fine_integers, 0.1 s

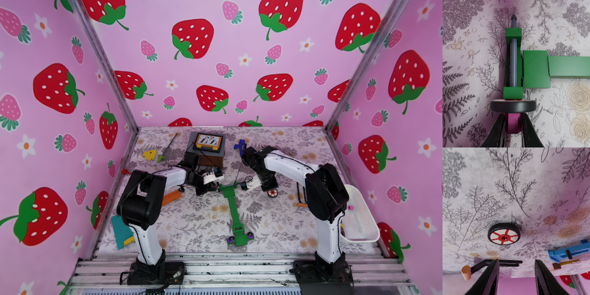R 332 -156 66, 13 -35 -93, 98 17 7, 41. L 340 100 32, 11 -63 -77, -98 -18 0, 17. Camera -122 61 885, 64 0 -77, -1 -100 -1
33195,-15634,6572,18117,21264,-2677,4145,33981,10022,3168,19946,-16674,7242,1746

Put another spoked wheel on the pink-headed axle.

32026,-16285,6286,17911,21615,-3572,4230,33891,10207,3092,19971,-16683,7151,388
